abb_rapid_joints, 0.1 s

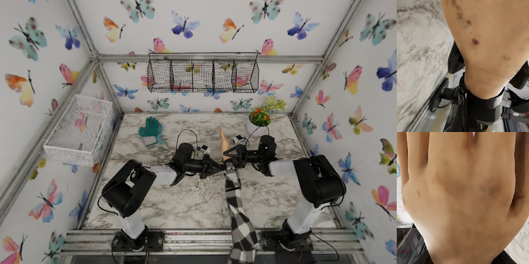R joints 14 103 41 48 -77 78, 306 -65 171, 0 100 -4, -2 -4 -100, 59. L joints -34 100 43 40 55 -83, 255 -37 161, -2 -98 -18, 12 -18 98, 2. Camera -122 70 881, 63 -1 -78, -1 -100 1
T_ROB_R: MoveAbsJ [13.7,103.0,41.4,47.9,-76.8,77.8], vmax, fine, tool0;
T_ROB_R: g_MoveTo 59.4;
T_ROB_L: MoveAbsJ [-34.5,99.8,42.6,39.6,54.9,-82.8], vmax, fine, tool0;
T_ROB_L: g_MoveTo 1.5;

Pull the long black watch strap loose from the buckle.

T_ROB_R: MoveAbsJ [14.6,97.1,52.2,5.0,-70.4,46.6], vmax, fine, tool0;
T_ROB_R: g_MoveTo 20.8;
T_ROB_L: MoveAbsJ [-33.9,98.8,43.0,35.0,54.4,-78.5], vmax, fine, tool0;
T_ROB_L: g_MoveTo 0.0;
